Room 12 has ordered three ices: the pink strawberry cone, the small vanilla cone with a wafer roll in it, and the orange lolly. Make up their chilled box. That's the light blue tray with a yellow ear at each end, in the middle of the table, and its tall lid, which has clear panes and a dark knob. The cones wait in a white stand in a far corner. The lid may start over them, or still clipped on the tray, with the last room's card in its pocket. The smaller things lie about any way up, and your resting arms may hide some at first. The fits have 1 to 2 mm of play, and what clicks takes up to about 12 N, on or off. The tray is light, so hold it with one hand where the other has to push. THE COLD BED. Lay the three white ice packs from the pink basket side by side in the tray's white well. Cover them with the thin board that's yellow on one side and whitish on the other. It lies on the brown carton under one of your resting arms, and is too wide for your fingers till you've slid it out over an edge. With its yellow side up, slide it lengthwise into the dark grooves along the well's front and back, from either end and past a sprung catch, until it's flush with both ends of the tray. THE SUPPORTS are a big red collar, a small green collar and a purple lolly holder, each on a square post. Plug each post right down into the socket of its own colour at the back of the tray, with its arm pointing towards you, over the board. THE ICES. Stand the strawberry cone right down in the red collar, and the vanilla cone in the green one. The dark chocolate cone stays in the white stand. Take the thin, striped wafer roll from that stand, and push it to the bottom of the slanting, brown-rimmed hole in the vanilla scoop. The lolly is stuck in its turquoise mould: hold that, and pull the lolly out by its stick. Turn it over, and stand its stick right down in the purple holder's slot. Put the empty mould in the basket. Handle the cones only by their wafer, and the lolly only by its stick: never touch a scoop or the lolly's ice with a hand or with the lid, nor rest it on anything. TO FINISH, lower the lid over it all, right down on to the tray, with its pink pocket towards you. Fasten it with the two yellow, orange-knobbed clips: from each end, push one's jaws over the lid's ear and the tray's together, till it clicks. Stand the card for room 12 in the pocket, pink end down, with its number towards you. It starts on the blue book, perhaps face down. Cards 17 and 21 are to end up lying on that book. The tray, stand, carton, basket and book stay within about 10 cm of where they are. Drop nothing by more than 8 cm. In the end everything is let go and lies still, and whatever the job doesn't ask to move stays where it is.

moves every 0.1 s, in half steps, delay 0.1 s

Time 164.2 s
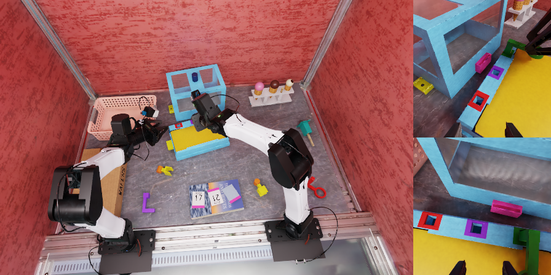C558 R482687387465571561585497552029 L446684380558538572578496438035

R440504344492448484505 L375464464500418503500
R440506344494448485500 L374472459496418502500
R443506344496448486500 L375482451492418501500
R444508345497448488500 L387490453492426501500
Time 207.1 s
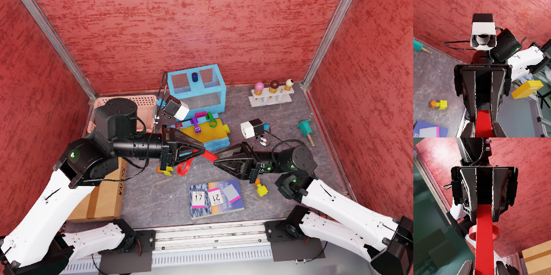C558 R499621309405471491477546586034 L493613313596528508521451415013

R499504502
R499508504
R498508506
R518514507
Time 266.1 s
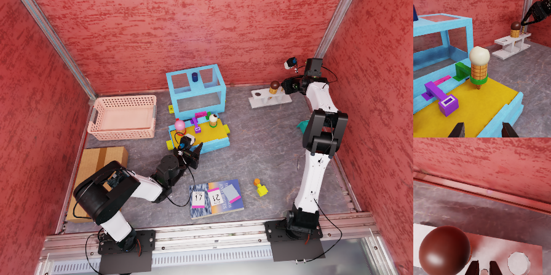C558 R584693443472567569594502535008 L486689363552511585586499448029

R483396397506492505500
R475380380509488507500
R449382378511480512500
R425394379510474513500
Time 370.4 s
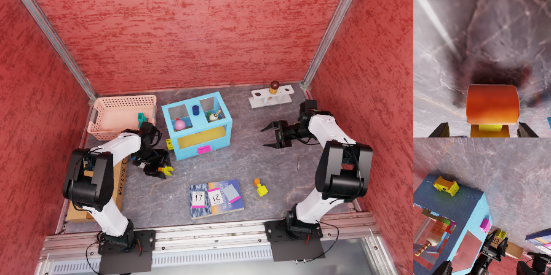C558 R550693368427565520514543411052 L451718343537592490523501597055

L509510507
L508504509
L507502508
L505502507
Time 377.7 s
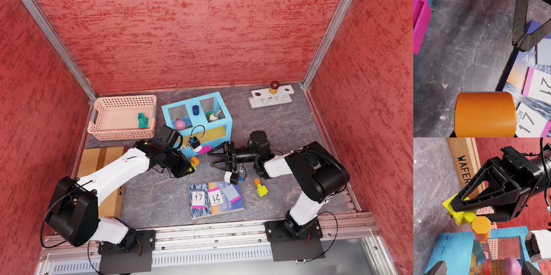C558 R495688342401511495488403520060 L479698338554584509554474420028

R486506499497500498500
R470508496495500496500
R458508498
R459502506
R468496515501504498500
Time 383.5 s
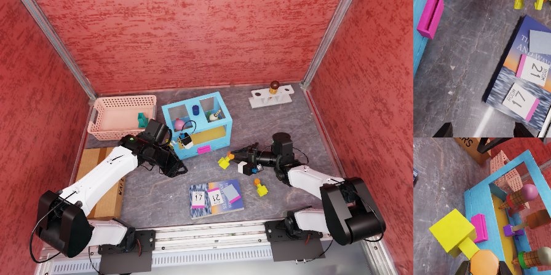C558 R519690349408529526496427568021 L472688336553584509555474421049

R587546590438524501490
R578546598441524504490
R560540607444526506490
R549538611445528508490
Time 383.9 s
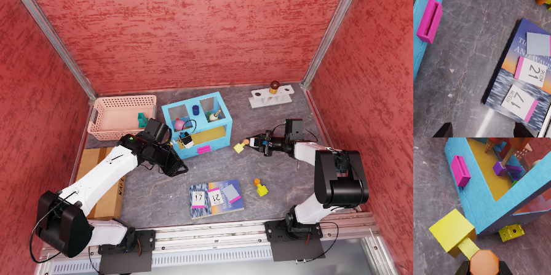C558 R536699372415541533512454588021 L472688336554584509554474420049

R530536616444532509490
R515536622443536508490
R496534617444538509490
R484532610445538508490
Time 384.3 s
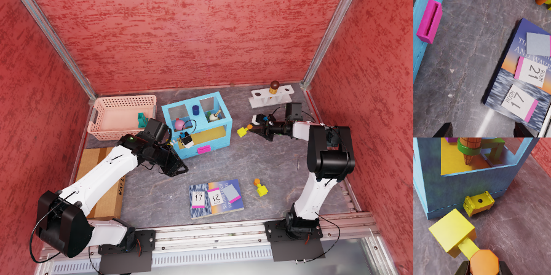C558 R541704394420547537529476593021 L472688336554584509554474420049

R469536580453532508490
R462540557461526507490
R471544523472518506490
R480542509483512505490
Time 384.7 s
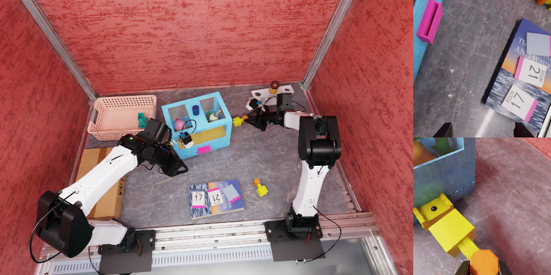C558 R537708405423552538541494591021 L472688336554584509554474420049

R491524505493506502490
R493512502
R493510497
R491510495
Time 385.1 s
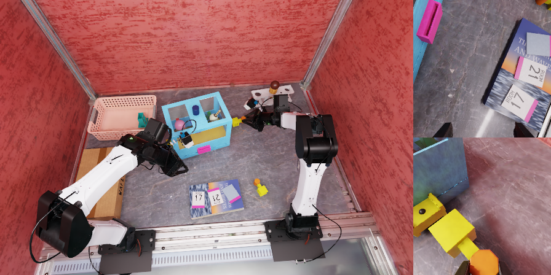C558 R536711407425553540546498589021 L472688336554584509554474420049

R492510494
R492510494
R492510494
R495510493
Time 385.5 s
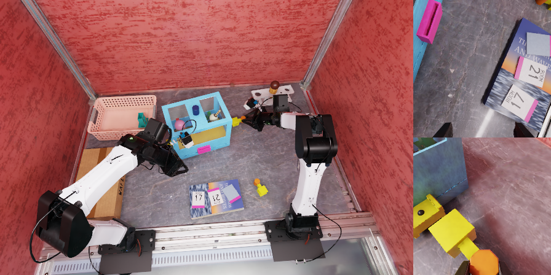C558 R535712407425553539545498589021 L472688336554584509554474420049

R497506495
R498502496
hold
hold
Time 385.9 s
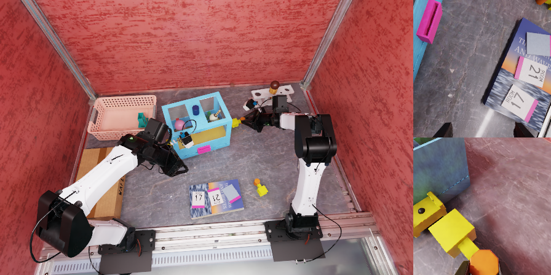C558 R535713406425553539545499589021 L472688336554584509554474420049

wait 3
L518500499501502498500
L540500498502506497500
L577506500505514491500
L608510502507520488500
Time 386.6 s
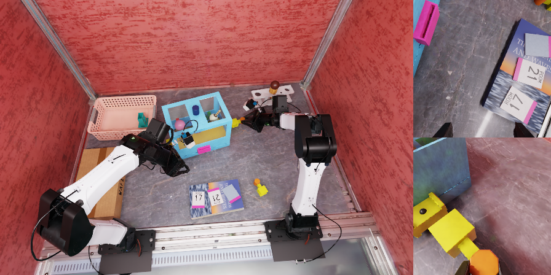C558 R535712406424553539545499589021 L476688335555583507551474418049

L633522506512526482500
L649526509517532475500
L656532510522540466500
L659532512526546462500
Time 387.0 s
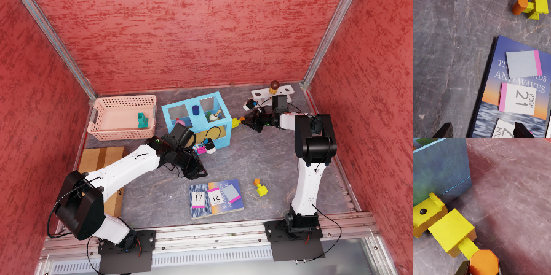C558 R535712406424553538545499589021 L496696334560580500535474410049

L659532512529556454500
L661530511533566449500
L644526505534570448500
L629522498537572448500
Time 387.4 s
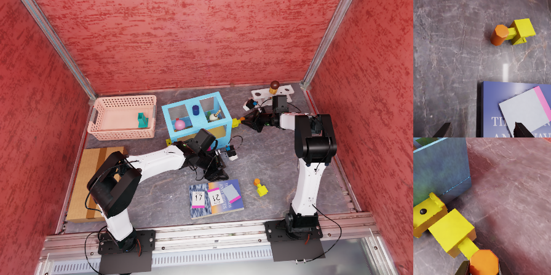C558 R535712406424553538545499589021 L518707337571569489505479402049

L599512492533564452500
L578506488529558457500
L555498485523548465500
L541496484518538471500
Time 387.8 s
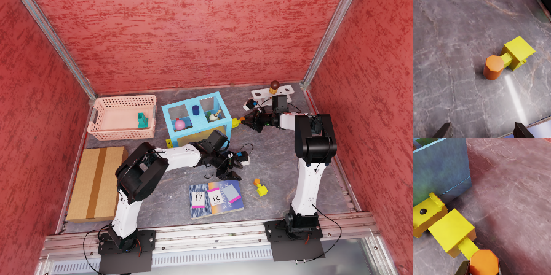C558 R535712406424553538545499589021 L530712338578558477477493403049

L523494480511528480500
L513494480506518487500
L509494482503512490500
L508496483501510493500
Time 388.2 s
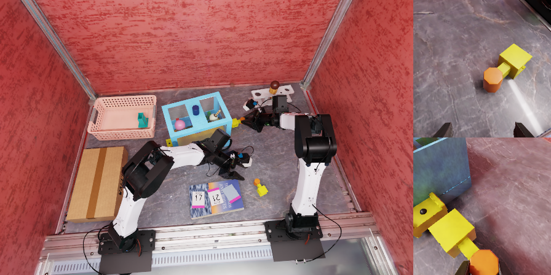C558 R535712406424553538545499589021 L533711338580554474469499405049

L508498483499508494500
L507500482499508494500
L507500485500506497500
L503502490
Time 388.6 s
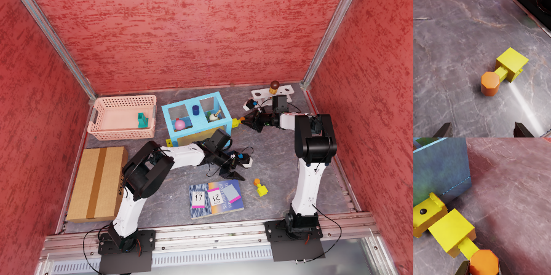C558 R535712406424553538545499589021 L534710336580553472467500406049

L499506494
L498506499
L498504499
hold
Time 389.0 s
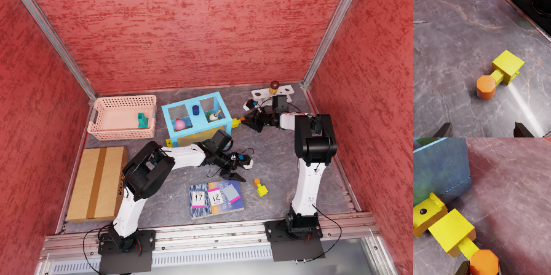C558 R535712406424553538545499589021 L534711336580552471466500406049

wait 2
L513506493
L527512486500496500500
L538518482
L537520486499494502500
L528520497499492502500
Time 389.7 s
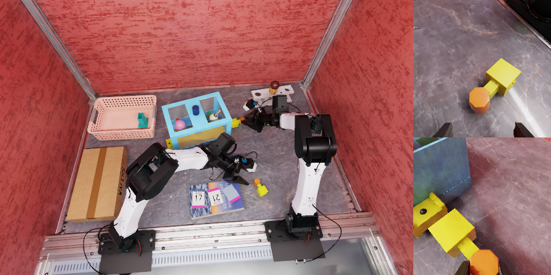C558 R535712406424553538545499589022 L538712332580551469464500407049

L522516507500490503500
L521510512502490501500
L521508512502490501500
L519504515502490501500
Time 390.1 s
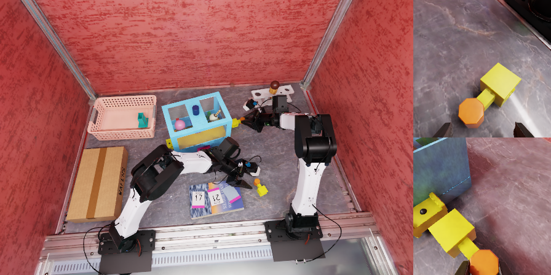C558 R535712406424553538545499589022 L541716330580551469464499407049

L521504512503492500500
L523502513504492501500
L523502513504492501500
L520500513504492501500
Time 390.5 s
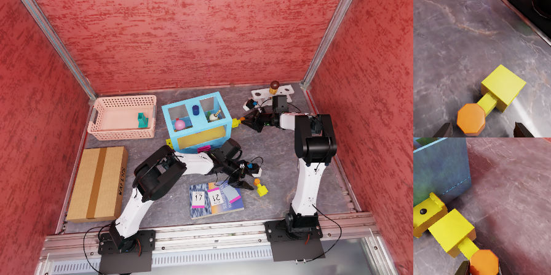C558 R535712406424553538545499589022 L543717329580551469465498406049

L514498514504492501500
L510496516503492500500
L509496517503494500500
L508496516503494500500
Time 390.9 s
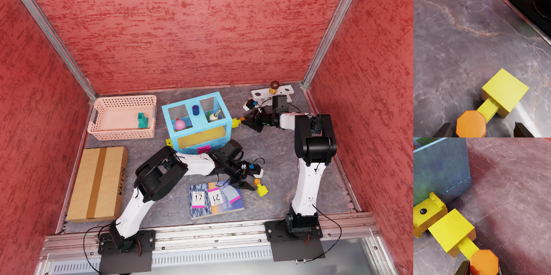C558 R535712406424553538545499589022 L544717329580551469465499406049

L508496516502494501500
L504496514502494501500
L504498511
L501502506
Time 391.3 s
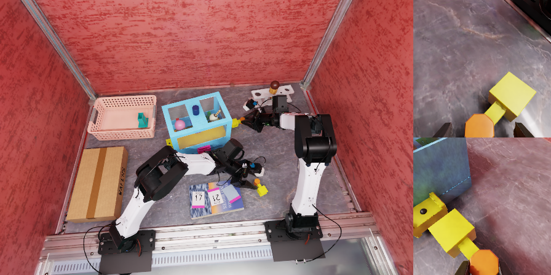C558 R535712406424553538545499589022 L545717330581551471466500406049

hold
hold
hold
hold
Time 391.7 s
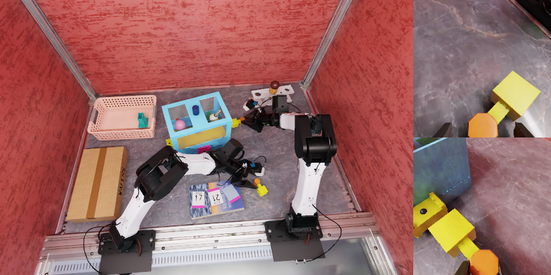C558 R535712406424553538545499589022 L545717331581552472467499405049

L500500500500500500491
L500500500500500500491
L500500500500500500482
L498500499500500500482
L500500497500500500482
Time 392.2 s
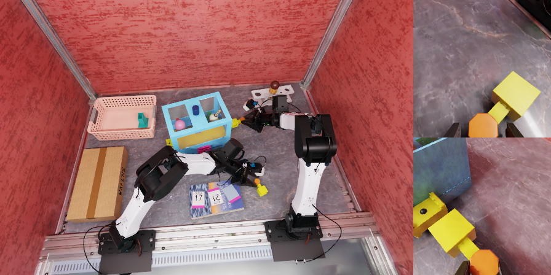C558 R535712406424553538545499589022 L545717331581552472467499405027

L500500500500500500483
L500500500500500500485
L498500499500500500486
L498500499500500500491
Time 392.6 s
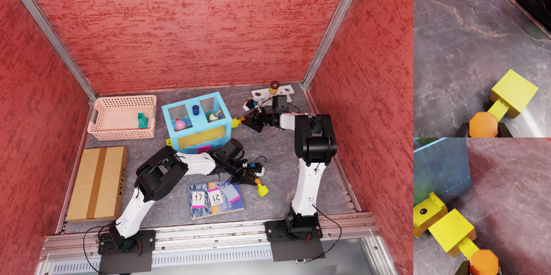C558 R535712406424553538545499589022 L545717331581552472467499405021

L498500499500500500491
L498480499500500500491
L498458499
L483422486500488500490
